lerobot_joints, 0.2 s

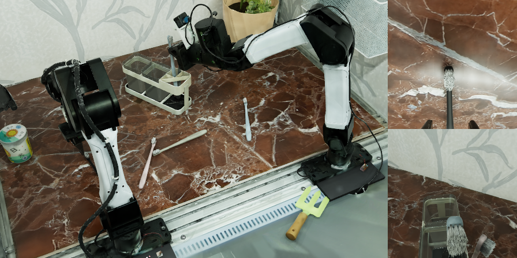R joints 38 104 65 19 14 4, 443 -7 202, 87 38 -32, 40 -91 0, 7. L joints 3 103 70 -59 -1 -6, 307 312 59, -4 -2 -100, 14 -99 1, 29. Camera -590 402 968, 65 -30 -70, -42 -91 0
{"right_j1.pos": 38.1, "right_j2.pos": 103.5, "right_j3.pos": 65.4, "right_j4.pos": 19.2, "right_j5.pos": 13.6, "right_j6.pos": 4.2, "right_grip.pos": 7, "left_j1.pos": 2.9, "left_j2.pos": 103.2, "left_j3.pos": 70.3, "left_j4.pos": -59.0, "left_j5.pos": -0.8, "left_j6.pos": -6.0, "left_grip.pos": 31}

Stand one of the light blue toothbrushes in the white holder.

{"right_j1.pos": 38.4, "right_j2.pos": 107.4, "right_j3.pos": 62.8, "right_j4.pos": 26.1, "right_j5.pos": 14.5, "right_j6.pos": 4.0, "right_grip.pos": 0, "left_j1.pos": 2.9, "left_j2.pos": 108.2, "left_j3.pos": 70.2, "left_j4.pos": -59.7, "left_j5.pos": -0.5, "left_j6.pos": -6.8, "left_grip.pos": 32}
